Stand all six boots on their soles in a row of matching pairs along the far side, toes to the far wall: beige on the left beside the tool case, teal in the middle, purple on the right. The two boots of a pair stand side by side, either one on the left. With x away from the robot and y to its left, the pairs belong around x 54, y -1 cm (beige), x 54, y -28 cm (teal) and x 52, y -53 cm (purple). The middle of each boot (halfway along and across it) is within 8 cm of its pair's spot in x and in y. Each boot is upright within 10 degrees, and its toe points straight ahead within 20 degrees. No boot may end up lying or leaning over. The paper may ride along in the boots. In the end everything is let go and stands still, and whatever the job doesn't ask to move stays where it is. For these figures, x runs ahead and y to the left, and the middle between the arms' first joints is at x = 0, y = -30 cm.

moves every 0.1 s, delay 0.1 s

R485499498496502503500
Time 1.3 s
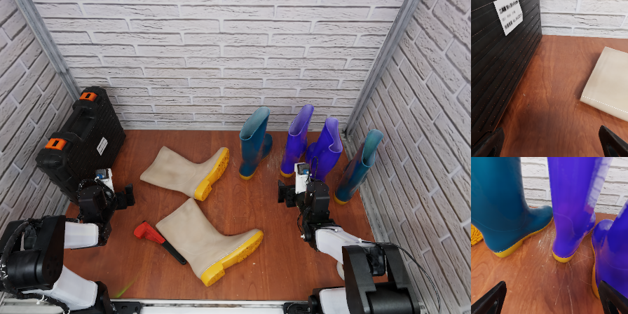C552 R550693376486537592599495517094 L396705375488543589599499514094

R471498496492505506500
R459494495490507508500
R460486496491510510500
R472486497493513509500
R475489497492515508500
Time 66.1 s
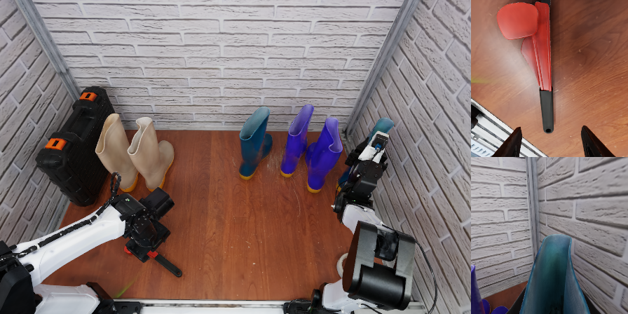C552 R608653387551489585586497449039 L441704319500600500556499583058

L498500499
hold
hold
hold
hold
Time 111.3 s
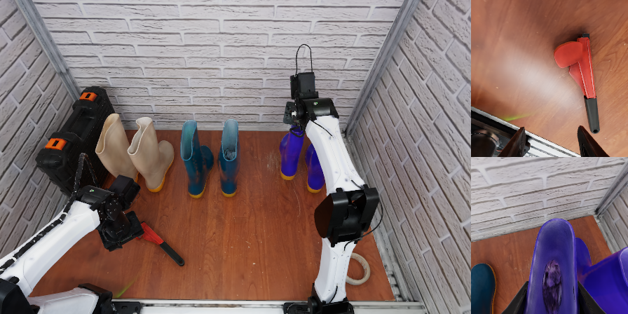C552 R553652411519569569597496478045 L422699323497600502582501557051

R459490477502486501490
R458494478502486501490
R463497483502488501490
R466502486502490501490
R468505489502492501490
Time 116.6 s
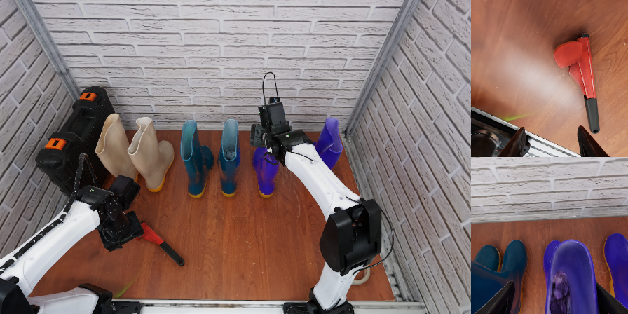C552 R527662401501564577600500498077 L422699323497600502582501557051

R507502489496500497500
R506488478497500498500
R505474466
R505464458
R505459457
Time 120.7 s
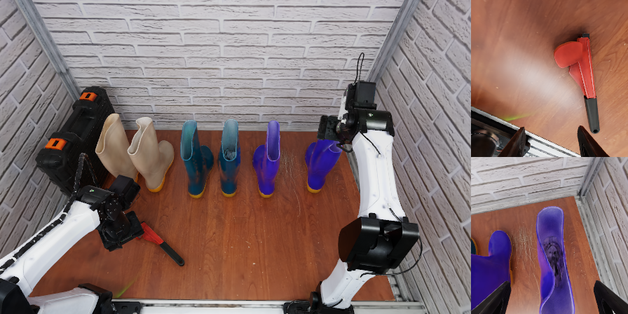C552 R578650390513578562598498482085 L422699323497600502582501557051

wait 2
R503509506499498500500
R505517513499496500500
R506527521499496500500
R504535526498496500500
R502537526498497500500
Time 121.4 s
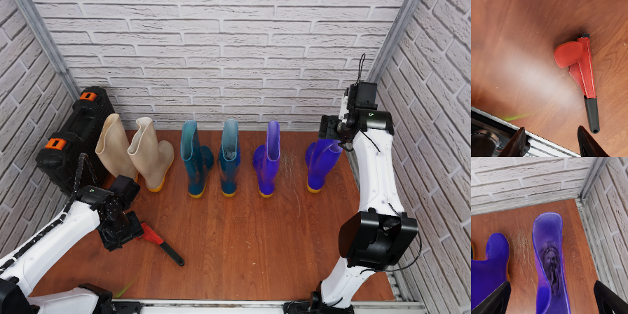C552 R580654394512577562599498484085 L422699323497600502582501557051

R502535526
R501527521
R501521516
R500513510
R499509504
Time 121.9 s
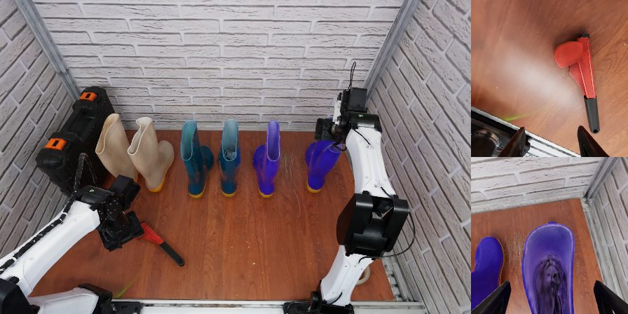C552 R581664403511578561599497486085 L422699323497600502582501557051

R499508501500500501460
R499508500499500501460
R499508499498500501460
R499507498498500500460
R500507498498500500460
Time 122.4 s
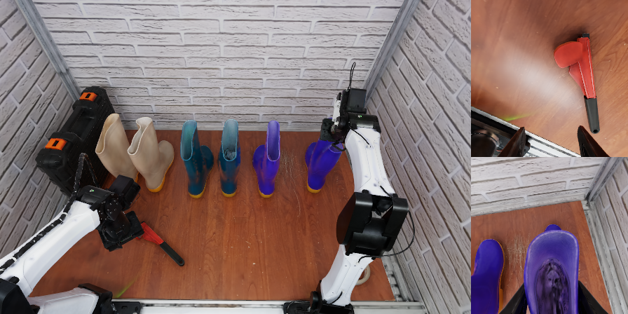C552 R581665404510577563599498486047 L422699323497600502582501557051

R500507498498500500460
R500502498
R500496498
R500487498
R500478498
R500472497
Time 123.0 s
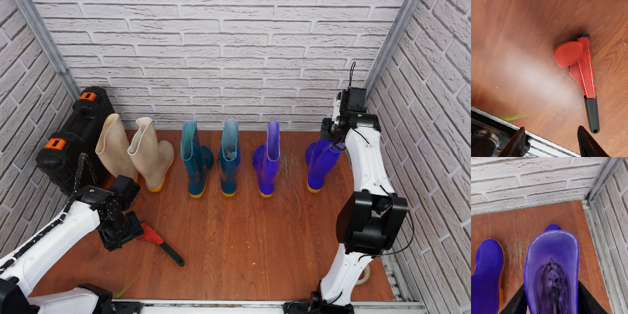C552 R581664404510578562599498486047 L422699323497600502582501557051

R499467495
R500467495
R500469496504501499490
R501470500507501499490
R501471502508501499490
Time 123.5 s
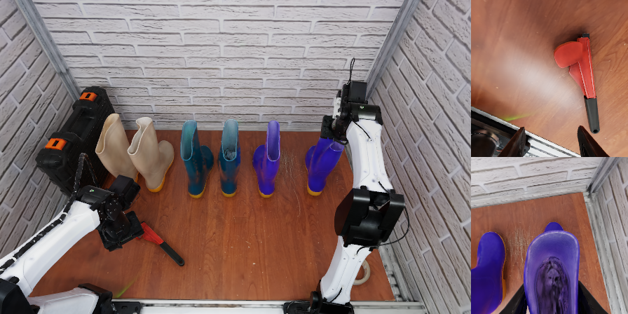C552 R580663403509583556599498487047 L422699323497600502582501557051

R501471503508500499490
R501471503508500499490
R501471504508500498490
R502474506509501498490
R502478506508501498490
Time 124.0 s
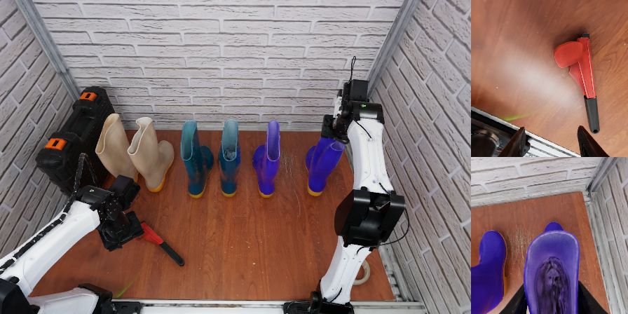C552 R580660402509582556599498487047 L422699323497600502582501557051

R501484505507500499490
R500486504506500499490
R500487503505500499490
R500488502505500499490
R500489500504500500490
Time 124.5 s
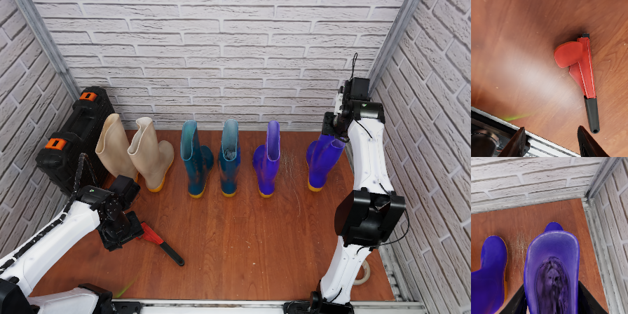C552 R580659404509580559599498487047 L422699323497600502582501557051

R500491499
R500495499
hold
R500504500
R500506500
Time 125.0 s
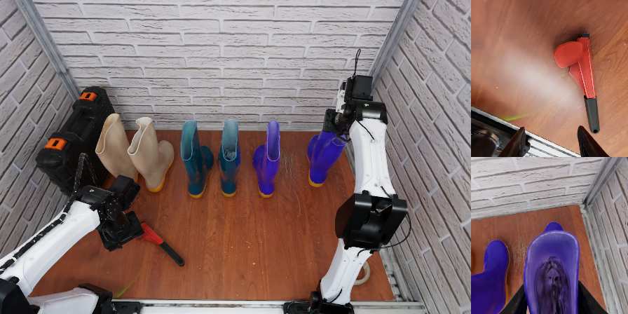C552 R580655404510578562599498487047 L422699323497600502582501557051

R500506500
R500506500
R500506500
R500505500
R500504500
R500503500
R500503500
R486499498499496499490
R471495496499492499490
R467493495499491499490
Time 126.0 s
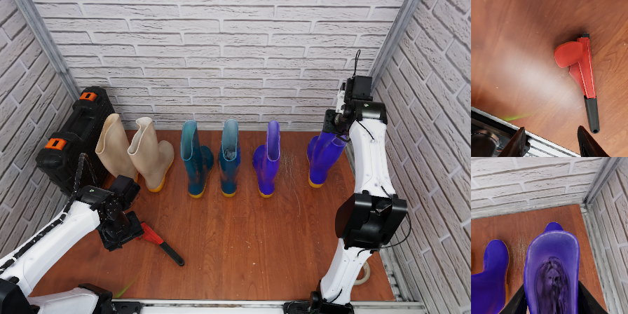C552 R580656404510578562599498487047 L422699323497600502582501557051

R458492492499488499490
R451490489499486499490
R455489487499486499490
R458492486500488499490
R461497486500489500490
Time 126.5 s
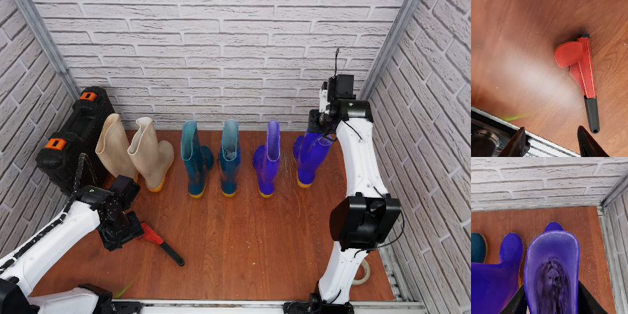C552 R566655403503578562600498499047 L422699323497600502582501557051

R471507488499492499490
R480512493500494499490
R487513498502496499490
R490510501503497499490
R491501502504497499490
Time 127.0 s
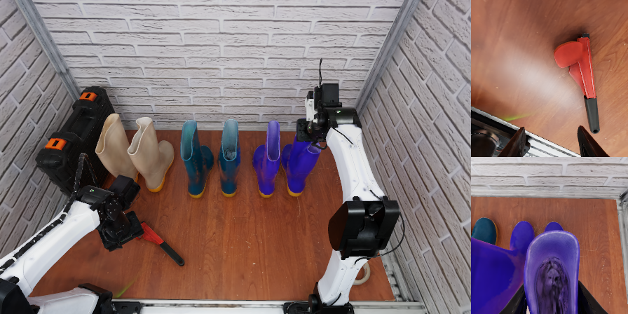C552 R558663399498581558600499506047 L422699323497600502582501557051

R491496502505498499490
R491497503505498499490
R491501501504498499490
R492502500502498499490
R494501499
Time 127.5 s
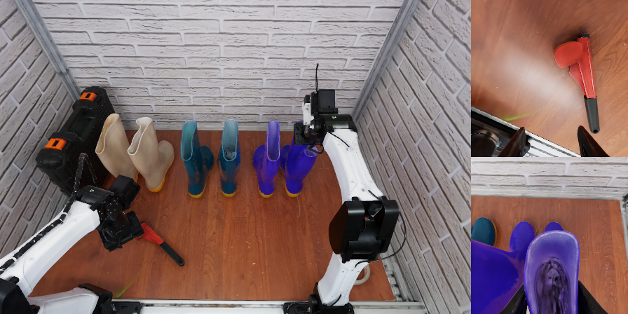C552 R556664399497579561600498507047 L422699323497600502582501557051

R494503500
R495505500
R494507501
R494507501
R494506501
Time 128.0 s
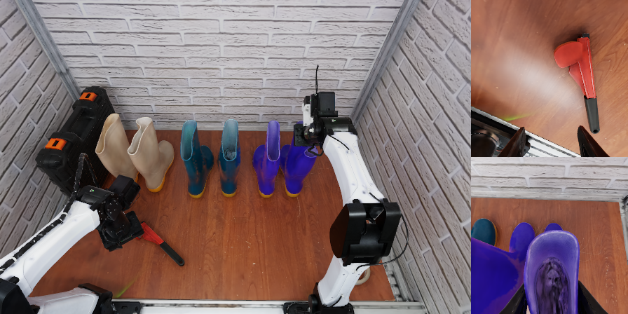C552 R556664399497578562600498507047 L422699323497600502582501557051

R494507501
R494506501
R494507500
R494507501
R495506500
R497506500
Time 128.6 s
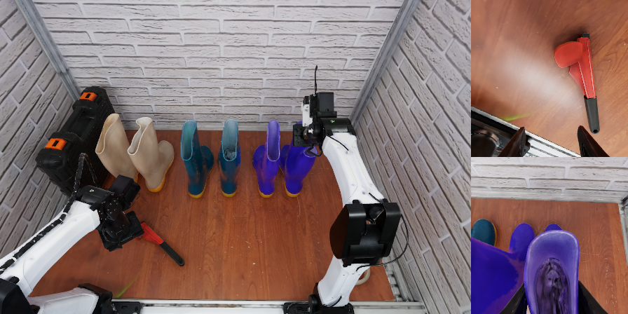C552 R556664399498578563600497507047 L422699323497600502582501557051

R497506500
R498506500
R498506500
R498506500
R498506500
R498506500
R498506499
R498506499
R499506499
R499506499
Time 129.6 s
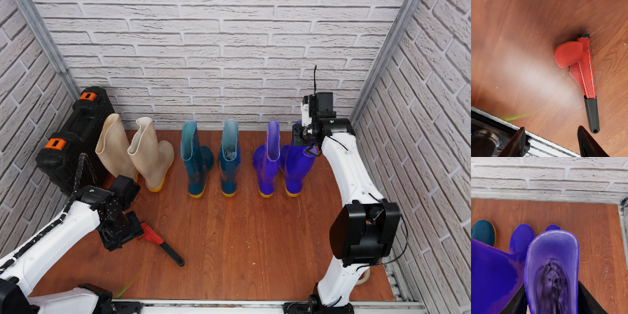C552 R556664400498577563600497507047 L422699323497600502582501557051

R499506499498499500534
R499506499498499500534
R499505498498499500530
R503508494495501500500
R506509493495502499500
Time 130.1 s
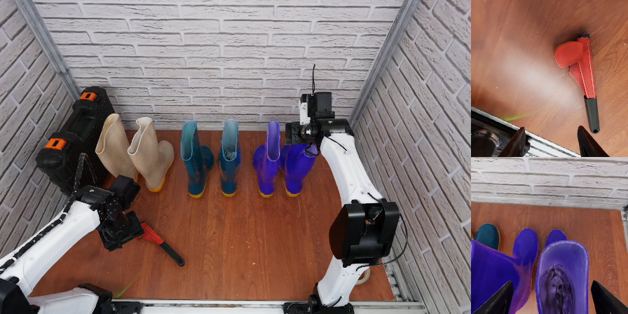C552 R554663401496575566600498509080 L422699323497600502582501557051

R505509493495502499500
R505508493495502499500
R505492483496501499500
R505476473497501500500
R503460466
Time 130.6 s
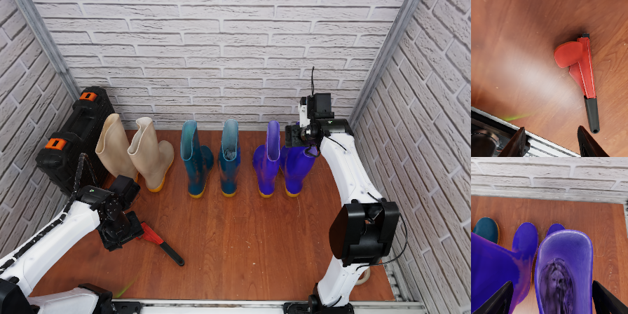C552 R554667398496580560600498509080 L422699323497600502582501557051

R503444462503501500500
R503439462506501500500
R502445463507501500500
R501461468505501500500
R500474475503501500500
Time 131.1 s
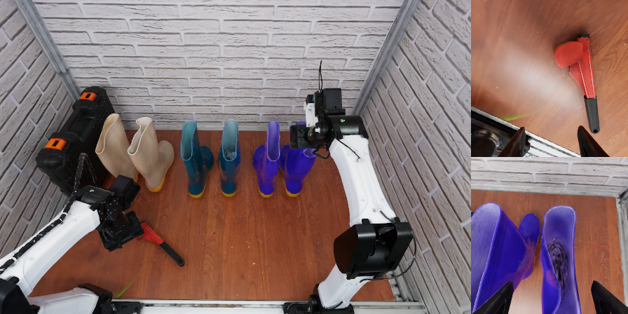C552 R554654387496580560600498509080 L422699323497600502582501557051

R501481482
R501483485503501500500
R500482485504501500500
R500480485504501500500
R499480484504501500500
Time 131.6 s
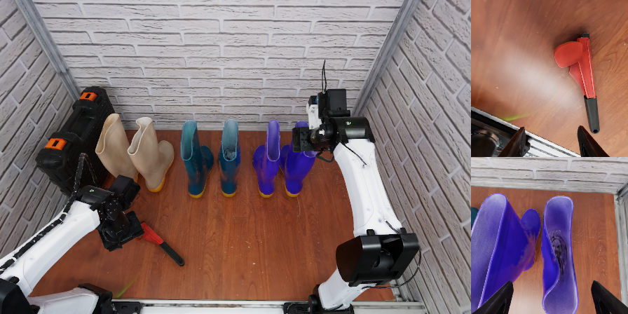C552 R555651382496580560600498509080 L422699323497600502582501557051

R499483487504501500500
R500484490504501500500
R501485492504502500500
R501486493504502500500
R501486494504502500500
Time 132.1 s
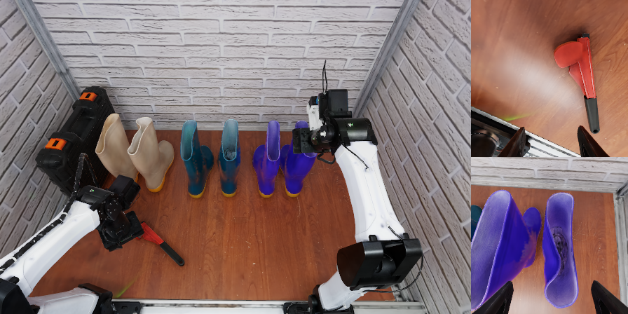C552 R554650380496580559600498509080 L422699323497600502582501557051

R500486494504502500500
R500487494504501501500
R500490496503501501500
R501496499
hold
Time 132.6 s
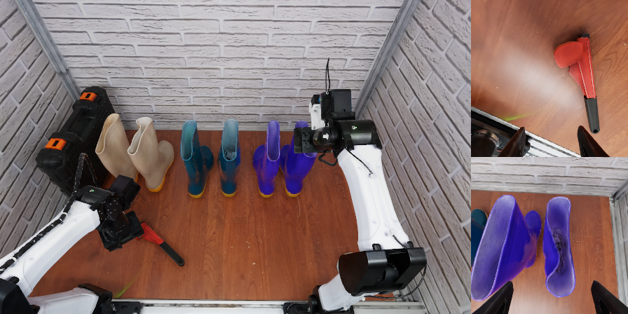C552 R554646378497578563600498508080 L422699323497600502582501557051

R500503502
R500503502
R500502502
R500502502
R500502502
R500502502
R500502502
R500502502
R500502502
R500502502
R500502502
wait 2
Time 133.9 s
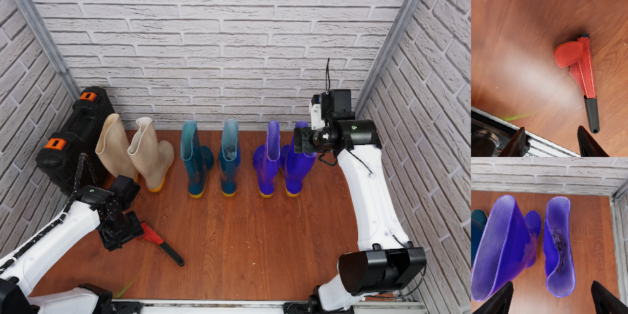C552 R554646378497578562600498508080 L422699323497600502582501557051

hold
hold
hold
hold
hold
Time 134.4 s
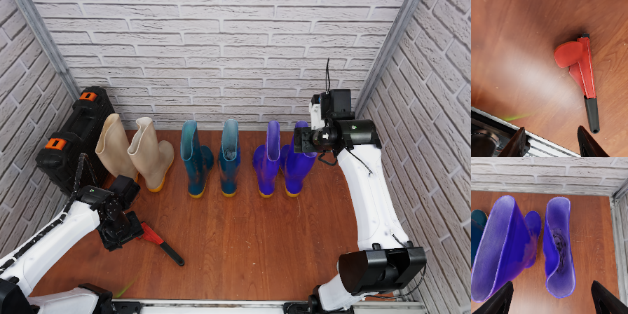C552 R554646378497578562600498508080 L422699323497600502582501557051

hold
hold
hold
hold
hold
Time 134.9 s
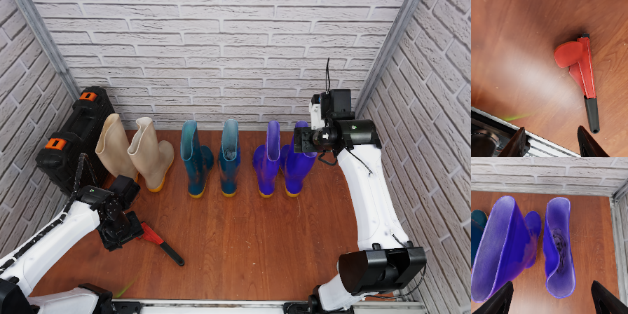C552 R554646378497578562600498508080 L422699323497600502582501557051

done
